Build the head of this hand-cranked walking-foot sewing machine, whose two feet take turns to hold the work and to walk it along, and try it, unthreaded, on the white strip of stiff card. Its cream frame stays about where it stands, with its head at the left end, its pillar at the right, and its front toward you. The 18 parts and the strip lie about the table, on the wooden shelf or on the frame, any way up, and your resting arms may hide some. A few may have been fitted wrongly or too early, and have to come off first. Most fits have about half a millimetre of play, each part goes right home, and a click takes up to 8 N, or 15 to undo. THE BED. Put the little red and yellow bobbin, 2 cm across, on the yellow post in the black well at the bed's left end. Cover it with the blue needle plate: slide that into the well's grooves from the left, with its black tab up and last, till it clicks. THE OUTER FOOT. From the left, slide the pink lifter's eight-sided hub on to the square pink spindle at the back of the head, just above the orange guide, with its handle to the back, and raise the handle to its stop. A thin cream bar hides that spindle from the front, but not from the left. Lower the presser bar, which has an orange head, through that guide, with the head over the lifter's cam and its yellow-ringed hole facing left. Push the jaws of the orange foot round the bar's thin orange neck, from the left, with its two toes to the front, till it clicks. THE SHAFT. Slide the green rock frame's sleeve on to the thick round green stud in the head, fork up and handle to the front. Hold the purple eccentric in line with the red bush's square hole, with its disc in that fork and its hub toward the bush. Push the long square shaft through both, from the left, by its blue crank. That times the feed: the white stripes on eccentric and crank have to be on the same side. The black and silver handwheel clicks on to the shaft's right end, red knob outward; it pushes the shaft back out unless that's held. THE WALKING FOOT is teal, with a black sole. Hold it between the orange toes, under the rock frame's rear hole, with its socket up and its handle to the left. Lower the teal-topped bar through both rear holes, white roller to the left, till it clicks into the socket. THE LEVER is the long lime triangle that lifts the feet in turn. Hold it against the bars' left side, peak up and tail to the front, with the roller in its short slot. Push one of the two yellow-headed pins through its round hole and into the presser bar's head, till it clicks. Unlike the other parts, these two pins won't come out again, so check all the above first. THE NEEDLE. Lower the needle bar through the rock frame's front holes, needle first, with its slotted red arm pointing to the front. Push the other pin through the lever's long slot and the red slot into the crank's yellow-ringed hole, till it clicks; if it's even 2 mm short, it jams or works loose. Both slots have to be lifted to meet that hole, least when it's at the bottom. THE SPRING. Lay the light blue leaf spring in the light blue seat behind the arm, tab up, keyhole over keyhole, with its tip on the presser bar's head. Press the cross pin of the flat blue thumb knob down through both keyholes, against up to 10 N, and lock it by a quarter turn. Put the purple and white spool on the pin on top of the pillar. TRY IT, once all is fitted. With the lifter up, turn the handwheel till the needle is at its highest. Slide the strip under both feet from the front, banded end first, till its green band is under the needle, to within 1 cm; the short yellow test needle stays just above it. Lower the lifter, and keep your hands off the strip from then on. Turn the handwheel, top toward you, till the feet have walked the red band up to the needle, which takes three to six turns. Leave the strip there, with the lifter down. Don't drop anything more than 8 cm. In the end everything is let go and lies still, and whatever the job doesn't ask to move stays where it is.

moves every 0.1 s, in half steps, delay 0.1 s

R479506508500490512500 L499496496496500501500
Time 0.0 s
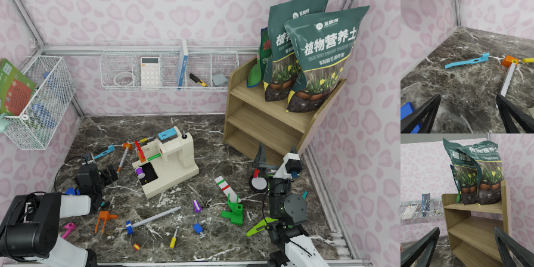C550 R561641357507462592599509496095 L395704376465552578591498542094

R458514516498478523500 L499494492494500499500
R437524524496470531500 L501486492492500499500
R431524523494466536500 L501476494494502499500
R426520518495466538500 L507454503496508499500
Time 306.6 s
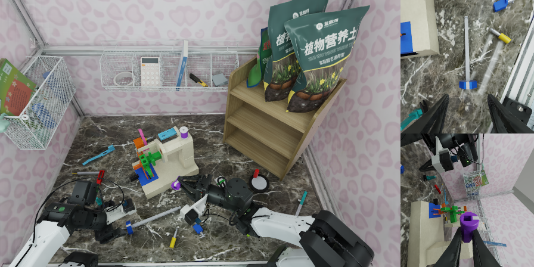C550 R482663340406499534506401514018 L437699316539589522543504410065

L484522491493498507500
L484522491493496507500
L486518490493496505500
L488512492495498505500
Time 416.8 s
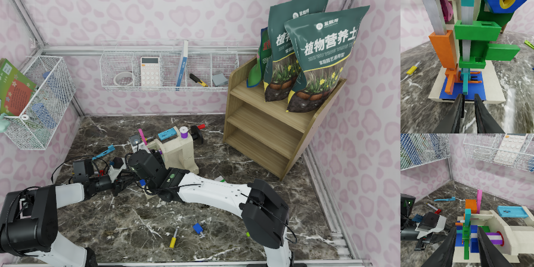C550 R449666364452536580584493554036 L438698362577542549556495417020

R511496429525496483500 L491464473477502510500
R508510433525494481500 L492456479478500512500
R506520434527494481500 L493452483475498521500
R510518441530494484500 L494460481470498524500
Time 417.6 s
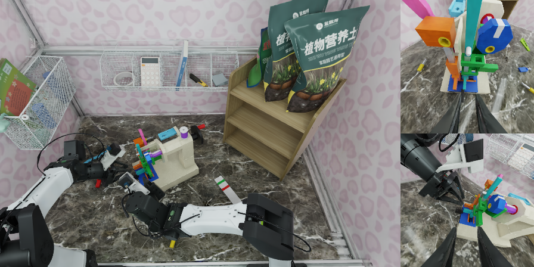C550 R450678343449533580572466560036 L436682361568560542557493418025

R512526445525496483500 L495454472475498529500
R510532443523498482500 L494456469475498529500
R506540442519498480500 L494456469475498529500
R509536462515500483500 L499448474475498531500
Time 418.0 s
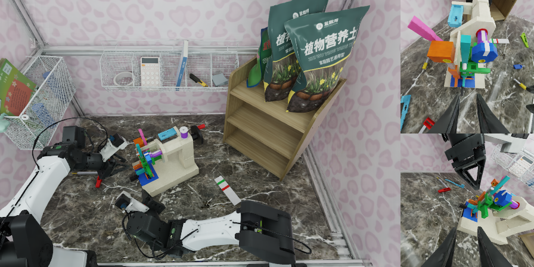C550 R449683334448529580566454560036 L437672361560571537557495418027

R515522483510502490500 L503442481472498536500
R516506499507506495500 L501468484474498527500
R514500501506506499500 L503480493474496525500
R514500501506504499500 L504492497474496523500
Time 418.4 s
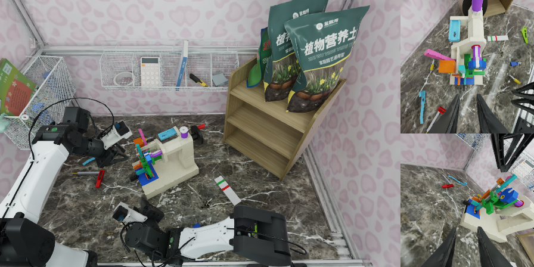C550 R449686330448529580562449559036 L440660361550580533555501416027

R512500500506504499500 L508480513480496522500
R512502498 L509480515486496515500
R508500499 L503490508488496510500
R504498497 L503498506489496508500
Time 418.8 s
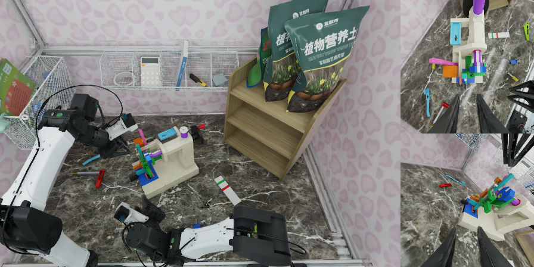C550 R451687331450528582563447557036 L443655364544585529553501415027

L505500507491496508500
L505500507493496505500
L504498509495496505500
L502500510495496505500
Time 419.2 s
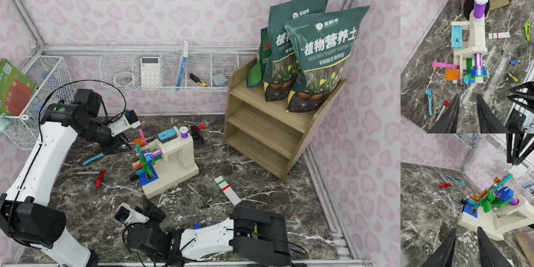C550 R451687331450527582563446556036 L444653366543586529553502415027

L504500511495498505500
L504502509494498503500
L501504506494496503500
L498508500494496503500
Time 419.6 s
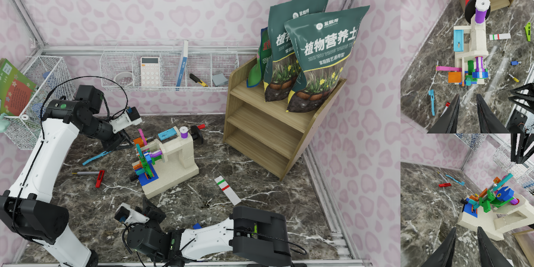C550 R451687331450527582563446556036 L445652368542586529552503415027

L498510498492496503500
L498508498494496503500
L498508500494496503500
L498508500494496503500
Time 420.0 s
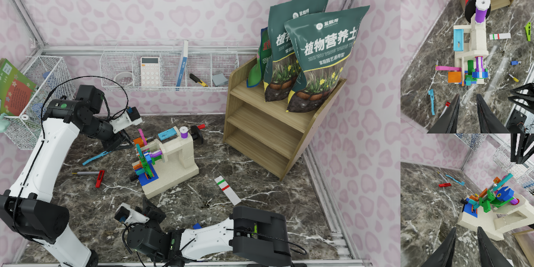C550 R451687331450527582563446556036 L445652368542586529553503415027

L498506500
L498504500
hold
hold
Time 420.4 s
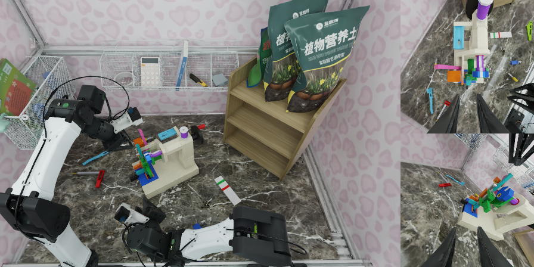C550 R451687331450527582563446556036 L445653368540587527554502416027

hold
hold
hold
hold
hold
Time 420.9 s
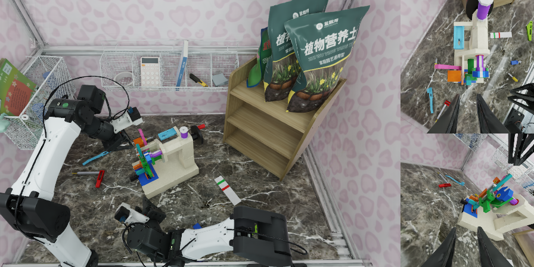C550 R451686331450527582563446556036 L445653368540587527554502416027

hold
L506512511506500499500
L514522522510500498500
L514524522510500498500
L513522518510500498500
L511514514512500498500
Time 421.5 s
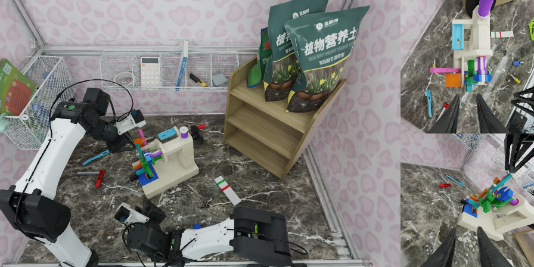C550 R451686331450527582563447556036 L447657369540587527554502416027

L510516508510498500500
L507508507510498500500
L505500503510498498500
L504498501508500499500
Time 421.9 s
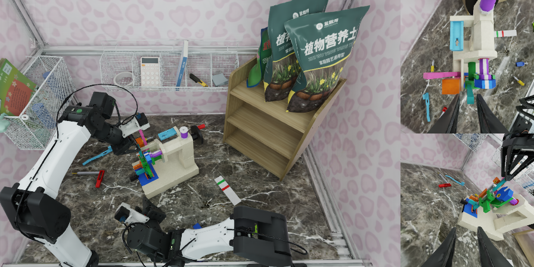C550 R451686331450527582563447556036 L448661370540588527553502415027

L504502497
L505506495504500499500
L505508495
L501502496
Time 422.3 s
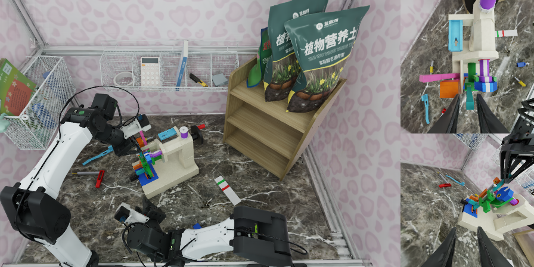C550 R451686331450527582563447556036 L449663370540588527553502415027

L500494498
L500490498
L500490498
L500490498
